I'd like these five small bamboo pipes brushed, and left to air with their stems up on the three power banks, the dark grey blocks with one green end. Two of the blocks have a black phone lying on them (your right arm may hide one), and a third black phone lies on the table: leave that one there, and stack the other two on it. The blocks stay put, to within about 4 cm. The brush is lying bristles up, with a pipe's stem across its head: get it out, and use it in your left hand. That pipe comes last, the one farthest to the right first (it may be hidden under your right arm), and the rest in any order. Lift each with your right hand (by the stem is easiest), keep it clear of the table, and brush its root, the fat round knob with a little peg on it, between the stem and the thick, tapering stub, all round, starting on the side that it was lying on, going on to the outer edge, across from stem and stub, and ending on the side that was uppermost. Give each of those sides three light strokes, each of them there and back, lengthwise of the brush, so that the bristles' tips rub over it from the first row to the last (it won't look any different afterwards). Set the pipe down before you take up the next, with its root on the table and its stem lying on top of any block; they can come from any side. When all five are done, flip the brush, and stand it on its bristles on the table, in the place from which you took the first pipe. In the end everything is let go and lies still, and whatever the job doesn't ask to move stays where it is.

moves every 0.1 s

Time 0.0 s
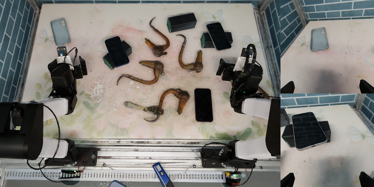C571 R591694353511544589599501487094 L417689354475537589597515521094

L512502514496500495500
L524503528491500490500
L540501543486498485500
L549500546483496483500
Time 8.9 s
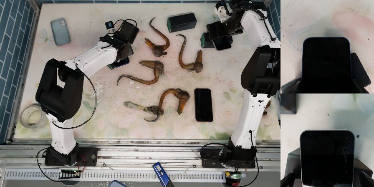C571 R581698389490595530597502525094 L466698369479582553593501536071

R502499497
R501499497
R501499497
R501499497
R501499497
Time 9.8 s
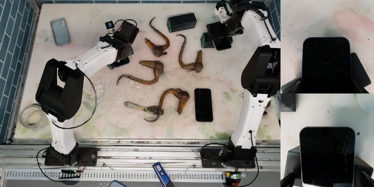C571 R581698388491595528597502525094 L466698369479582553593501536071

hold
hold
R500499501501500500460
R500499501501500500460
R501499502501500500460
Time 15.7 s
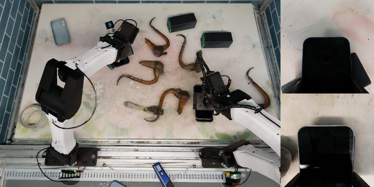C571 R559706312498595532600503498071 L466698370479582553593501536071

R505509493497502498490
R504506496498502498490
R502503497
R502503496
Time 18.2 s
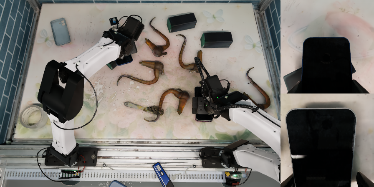C571 R561709308501597525600500496085 L474691368481583552595503530071

R498455515505500501500 L578480490503515498490
R501442515505500500500 L579487485502516499490
R518442518500501496500 L577487481502515498490
R535450517494501491500 L576484479504514497490
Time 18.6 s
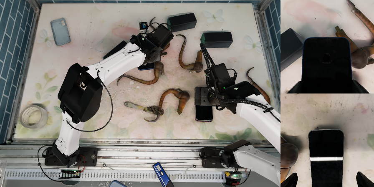C571 R562693314501596529600501494085 L500691361491584553599504510071

R556466518486501487500 L575482474504514496490
R567479517481499485500 L575482470504514496490
R577487513477497486460 L574484465504514496490
R582489509476495488460 L572485461504514496490
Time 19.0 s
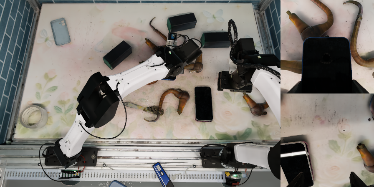C571 R583687321512599509599489487057 L524691348502584554600503491071

R585490501476493493476 L568487455503514497490
R587491494475492497495 L566486451503513496490
R585494483475491501500 L562486447503513496490
R581496476475491505500 L559486444503513496490
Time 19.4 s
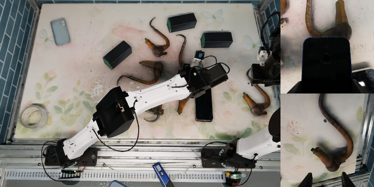C571 R612686322513598487598486487043 L545693330512584552596503473071

R563497473479490506500 L551490446503512496490
R548497473483490507500 L545494449503511496490
R525495479488491505500 L531503465503507496490
R510494487492492503500 L523509480503503495490
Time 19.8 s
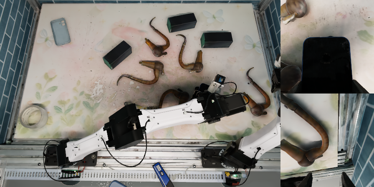C571 R627687316507596474599491492043 L558697310519585550591504458071

R503494492495493501500 L513512498503499494490
R502495494496495500500 L509514507503497494490
R503495495496496500500 L508512508504498494490
R503495496497497500500 L510506508504498493490
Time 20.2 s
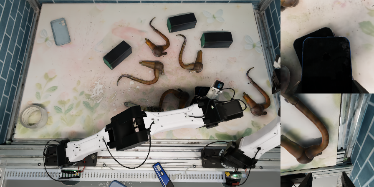C571 R627686315507596472600491496043 L559704309519584550591504458071

R502496497497498500500 L509502507503498493490
R502498497 L504501505502498496490
R501500498 L502500504501499497490
L500499503
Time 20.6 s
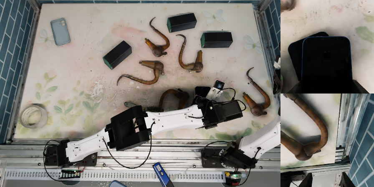C571 R627685314507595470600492498043 L561705310523582552591501459071

L499499502
L498499501
L497499501
L497499501
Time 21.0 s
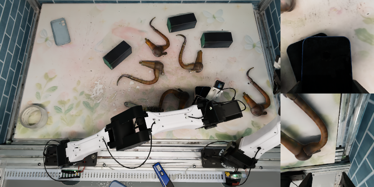C571 R627685314507595470600491498043 L562705310524582553591500459071

L497499501
L496499500
L496499500
L497499500
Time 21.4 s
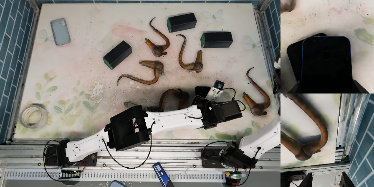C571 R627685314507595470600491498043 L562705310524581553591500459071

L497499500
L497499500
L497499500
L497498500
L498498500
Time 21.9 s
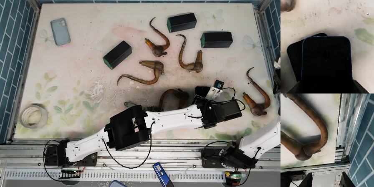C571 R627685314507595470600491498043 L562705310524582552591499459071

L498499500
hold
hold
hold
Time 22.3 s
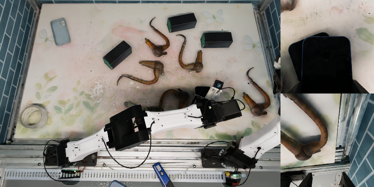C571 R627685314507595470600491498043 L561705310523582552591500459071

hold
hold
R501514501 L501499500501500500516
R503527502 L501499501501499500516
R503543501500501500500 L501499500501500500514
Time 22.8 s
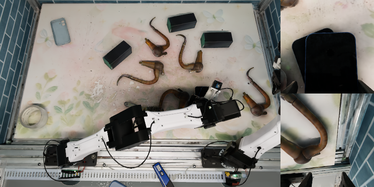C571 R628689314507595470600491498043 L559706310520583551591503459085

R502552501 L507496502501500497500
R503550502 L508486502502500497500
R504543504503501498500 L509476502502500497500
R504533505504501498490 L507460504501501497500
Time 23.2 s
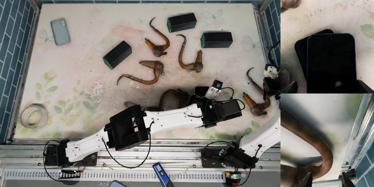C571 R627703314506594468600493498040 L559703310520583551591503459085

R504527504504501498490 L505449506500503498500
R503520502503501498494 L490458514495511503500
R501516500 L476468521491519507500
R500511499 L457487525487532509500
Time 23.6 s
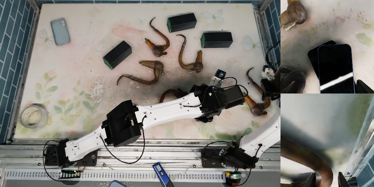C571 R628709315508595470600491498033 L555694316520587544588504452085

R500507498 L448495526484541506500
R499506497 L446498516485549498460
R499505496 L456495509487554488460
R498505496 L459493495493558478478
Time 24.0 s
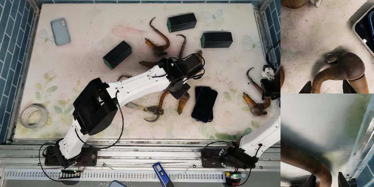C571 R629709315509595471599490497033 L527699323523596515566496425046

R498505495 L463489488497559471500
R498504496 L464484480504558463500
R499503498 L466479477510556457500
L469477470517552453500
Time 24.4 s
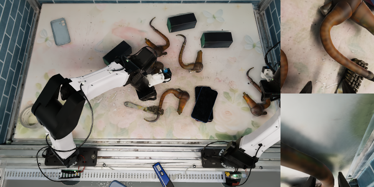C571 R628710314508595471600491497033 L504701317547588490523477406045

L472475466522548451500
L483474470524540454500
L492473475524532459500
L506475488520523469500
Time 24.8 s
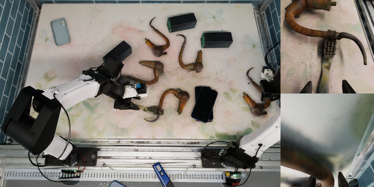C571 R628710314508595470600491497033 L492699306570569482487487402045

L512478495515516478500
L515481501511511484500
L512485501507507488500
L510487500505506490500
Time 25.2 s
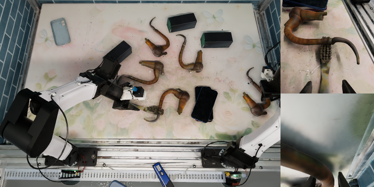C571 R628710314508595470600491497033 L494696306575563481479496402045

L509488500504505491500
L507490500503504493500
L505493500502502495500
L503495500501501497500
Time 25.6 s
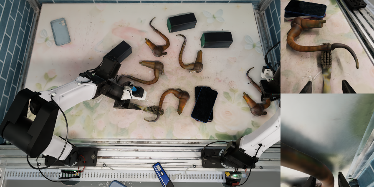C571 R628710314508595470599491497033 L495694306578559480475500403045

L502497500
hold
hold
hold
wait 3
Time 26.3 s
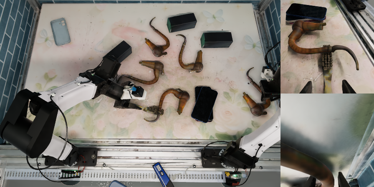C571 R628710314508595470599491497033 L496693306579558480475501403045

R500501500500500501468 L499511500
R500500500500500501468 L499521500
R500500500500500501482 L499531500499499502500
R500500500500500500482 L500538500
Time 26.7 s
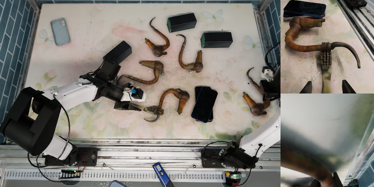C571 R628710314508595471600491497019 L495698305579558480475501403045

R500500500500500500482 L500537501
L500533503
L501527505
L501523505
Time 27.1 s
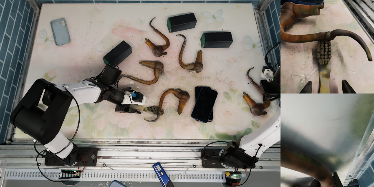C571 R628710314508595471600491497019 L495706305579558480475501403045

L500518504
L499516503
L499513501
L499512500498498502500
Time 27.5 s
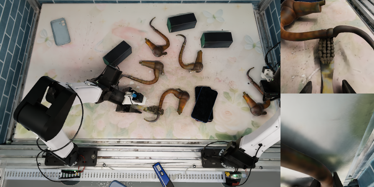C571 R628710314508595471600491497019 L496708306580557481475503403045

L498511499498498502500
L498510500498498502500
L498510500498499503500
L499509500498499503500
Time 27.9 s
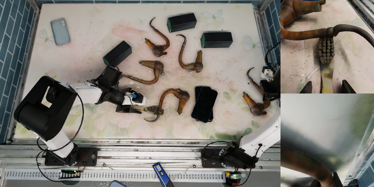C571 R628710314508595471600491497019 L495709306580557481475502403045

L498508500498499503500
L499506501
L499503502
L499503502
L499503502
L499503502
L499503502
L499503501
L499503501
L499503501
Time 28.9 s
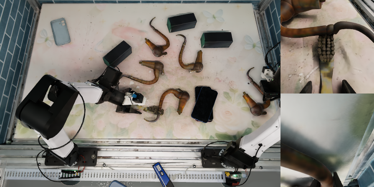C571 R628710314508595471600491497019 L495710306579558481476501403044

L498503501500499501460
L498503500500499501460
L498503499499500501478
L498503498499500501486
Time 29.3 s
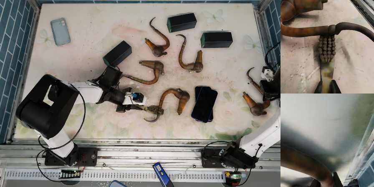C571 R628710314508595471600491497019 L496710306579558481476502403014

L498503498499500501486
L499503497499500501486
L499503497
L498503498
L498503498
L498503498
L499503497
L498503498
L498503498
L498503498
L498500498500500505490
L497496499501500509490
L494492501502499513490
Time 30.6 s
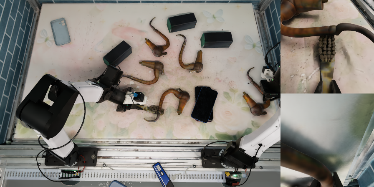C571 R628710314508595471600491497019 L496709306578560481476500403014

L491488501504499516490
L484488501504499516490
L479489501503499514490
L475492501502500509490
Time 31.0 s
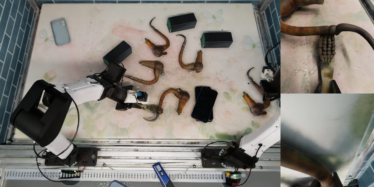C571 R628710314508595471600491497019 L494707307569570483476500403014

L473493502502501506490
L472495502502501503490
L475494501502502502490
L480493499
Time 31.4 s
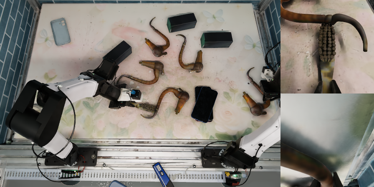C571 R628710314508595471600491497019 L487707309566573484478499402014

L484492498502502500490
L490491498502502499490
L494491497502502499490
L497491497502502499490
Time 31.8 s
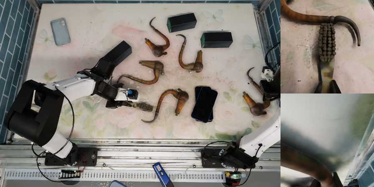C571 R628710314508595471600491497019 L484707309566574484477499403014

L498491497
L498491497
L498491497
L499492498502502498490
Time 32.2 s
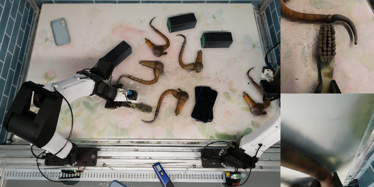C571 R628710314508595471600491497019 L483707308564575483477498403014

L501493500501501497490
L502494501501501497490
L503496501500500497490
L504496501500500497490
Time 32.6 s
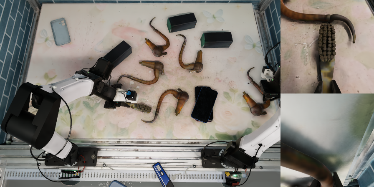C571 R628710314508595471600491497019 L482706308564575484476499403014

L504496501500500497490
L503496501500500497490
L503496501
L503497501
L502498501
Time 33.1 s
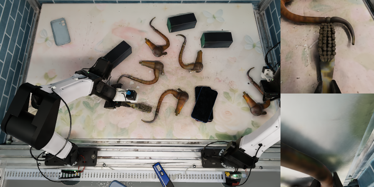C571 R628710314508595471600491497019 L483705308566574483476500403014

hold
hold
hold
hold
R500490500 L499489502
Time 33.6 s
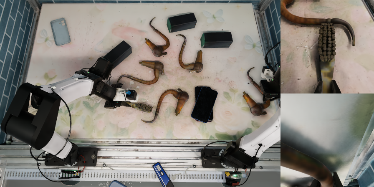C571 R628710314508595471600491496019 L483705308566573484476500403014

R499481500 L499477503
R496463502 L498463505501500501490
R492446503501501500490 L497455505
R482438512507506499490 L499463512505500504490
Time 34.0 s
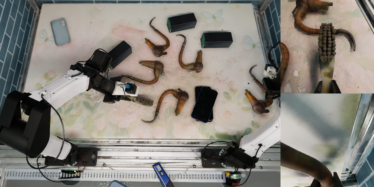C571 R629704315507595470599491495019 L484693313568572488477506403014

R472436518513511498490 L502475519509500507490
R457447533521519499490 L511491537517498510490
R449459545527526501490 L519501555525495513490
R443467553532532505490 L530503571531491511490
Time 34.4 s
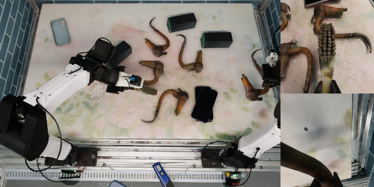C571 R617692325506599487597491477019 L489686323565576501476522405014

R441469560535536509490 L535502583535486509490
R436465561536537515490 L539491588537482505490
R432461560536536520490 L543478591540479501490
R427455556534534526490 L546463588541477495490
